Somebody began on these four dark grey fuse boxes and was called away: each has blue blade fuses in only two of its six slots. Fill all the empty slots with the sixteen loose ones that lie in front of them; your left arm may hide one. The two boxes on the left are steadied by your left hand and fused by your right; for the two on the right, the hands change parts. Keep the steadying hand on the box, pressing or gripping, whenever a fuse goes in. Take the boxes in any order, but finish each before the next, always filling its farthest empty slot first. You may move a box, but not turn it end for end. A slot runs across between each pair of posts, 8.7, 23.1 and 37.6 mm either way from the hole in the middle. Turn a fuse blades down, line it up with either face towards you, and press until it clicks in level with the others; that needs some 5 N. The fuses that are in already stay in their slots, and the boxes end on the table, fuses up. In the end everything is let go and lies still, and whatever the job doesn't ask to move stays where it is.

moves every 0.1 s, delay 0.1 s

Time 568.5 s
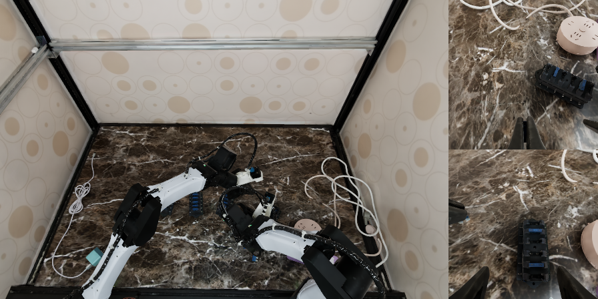C552 R535718345534569564588500452075 L524716371577564500503496400004

R508517494
R504521496
R503525496
R503529495498499498500
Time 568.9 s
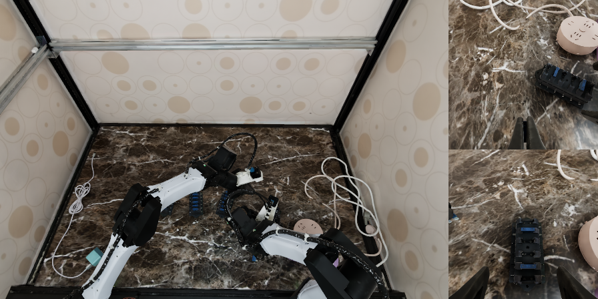C552 R536720344534568565588502452075 L524716371577564500503496400004

R504528495498499498500
R503520496
R502514497
R503510497498499498500
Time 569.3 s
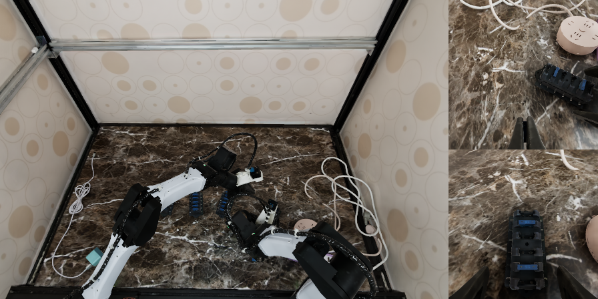C552 R536725344534568565588502452075 L524716371577564500503496400004

R504511495497499497500
R505511494496499496500
R505511493496499496500
R505510494496500497500
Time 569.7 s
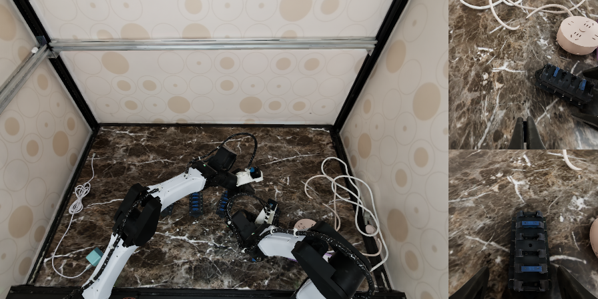C552 R536726344533568565588503452075 L524716371577564500503496400004

R504506495498500498500
R502503498
R501501498
hold
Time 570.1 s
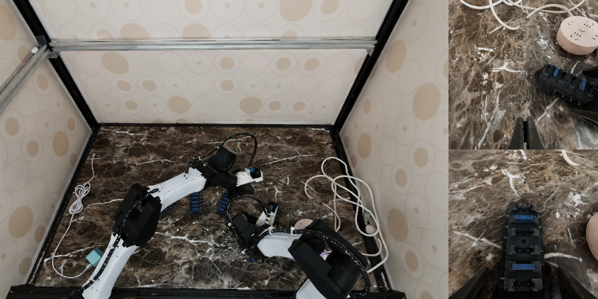C552 R537728343535569564588499452075 L524716371577564500503496400004

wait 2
R500500500500500500494
R500500500500500500494
R500500500500500500489
R500500500500500500489
